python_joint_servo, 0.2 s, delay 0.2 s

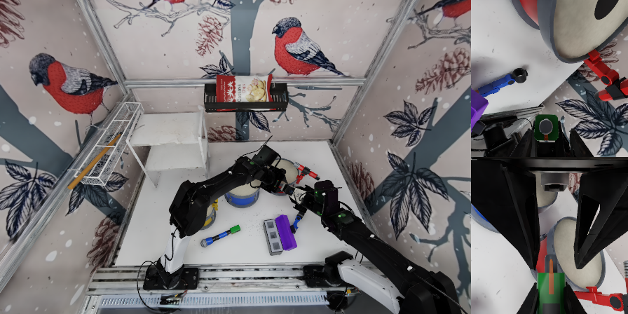R joints 19 53 28 -6 -9 -46, 288 -177 168, 74 43 -52, 67 -49 55, 23. L joints -47 119 105 -36 28 -100, 307 -145 183, 3 -71 -70, 67 -50 54, 34. Camera -124 59 879, 65 -1 -76, -1 -100 0
right.servo_j([0.338, 0.920, 0.491, -0.102, -0.155, -0.805])
right.gripper.move(0.023)
left.servo_j([-0.825, 2.079, 1.826, -0.635, 0.483, -1.747])
left.gripper.move(0.034)

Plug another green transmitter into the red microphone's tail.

right.servo_j([-0.020, 0.845, 0.515, -0.330, -0.526, -0.927])
right.gripper.move(0.000)
left.servo_j([-0.809, 1.974, 1.794, -0.711, 0.394, -1.548])
left.gripper.move(0.035)
